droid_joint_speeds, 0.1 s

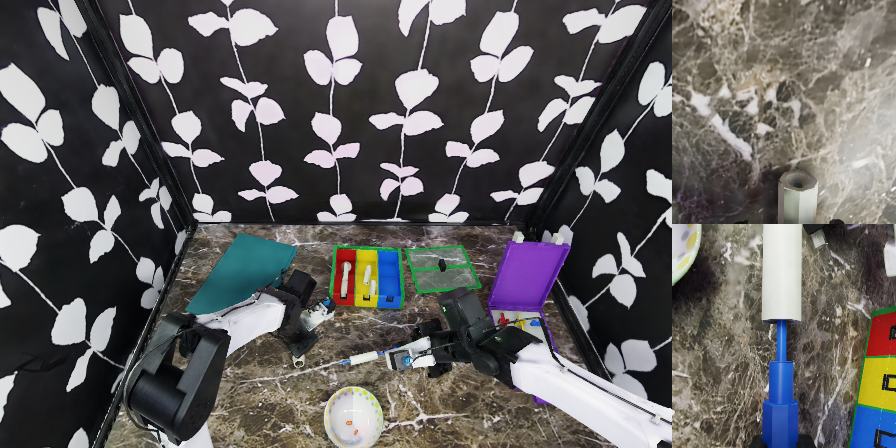R joints 31 76 45 -21 -24 -74, 254 -73 126, 27 63 -72, 85 20 49, 14. L joints -24 103 61 -38 4 26, 310 157 26, 12 -13 -98, -75 -66 -1, 36. Camera -60 57 836, 70 2 -72, 2 -100 -1

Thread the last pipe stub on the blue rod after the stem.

[0.00, 0.00, 0.00, 0.00, 0.00, 0.00, 1.00, 0.01, 0.01, 0.01, -0.01, 0.03, 0.01, 0.61]
